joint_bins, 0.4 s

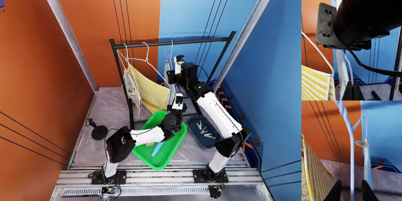R joints 29 101 114 -30 8 12, 467 -69 421, 90 33 -27, 30 -94 -14, 32. L joints -64 111 80 60 -53 22, 343 -98 358, 95 -14 28, -15 -99 2, 4. Camera -129 54 877, 64 -1 -77, -1 -100 0

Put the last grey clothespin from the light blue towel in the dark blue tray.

129 106 107 131 120 130 87 128 128 128 128 128 129 0
